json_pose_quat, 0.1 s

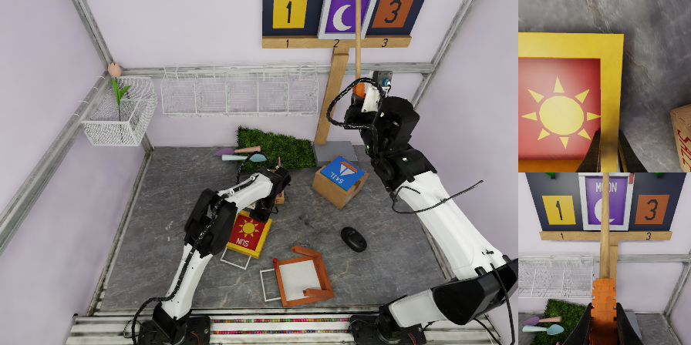R 455 -202 482, 100 0 0, 0 -100 -1, 21. L 365 60 28, 8 16 -98, 93 -36 2, 16. Camera -117 64 877, 63 -1 -77, -1 -100 0
{"right": {"position": [0.455, -0.202, 0.482], "rotation": [0.005, -0.709, 0.005, -0.705], "gripper": 0.021}, "left": {"position": [0.365, 0.060, 0.028], "rotation": [0.044, -0.820, -0.565, -0.080], "gripper": 0.016}}

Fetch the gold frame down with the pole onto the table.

{"right": {"position": [0.454, -0.202, 0.481], "gripper": 0.000}, "left": {"position": [0.365, 0.060, 0.027], "gripper": 0.000}}
